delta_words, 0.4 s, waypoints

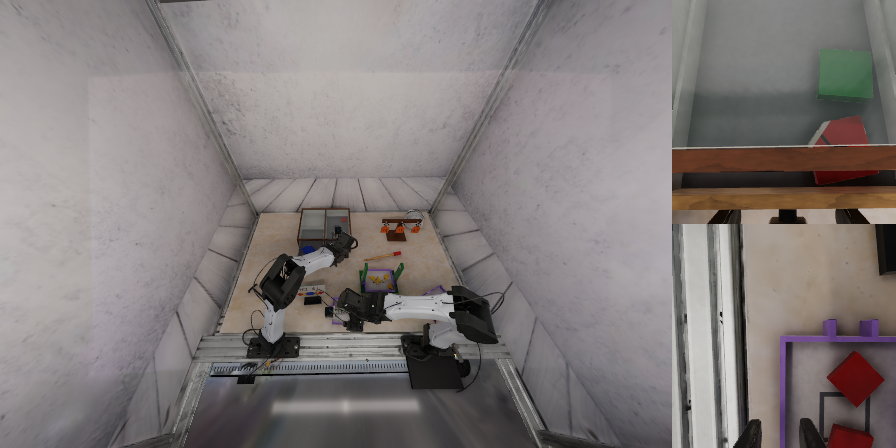R 34 835 199, -40 92 2, 3 -1 100, 23. L 7 815 534, 0 74 67, 100 1 -1, 53. Camera 902, 0 76 65, 100 0 0

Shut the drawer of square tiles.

R down 1 near 1 tipaway 0 close 1 L up 12 away 14 tipaway 3 ccw 1 open 1
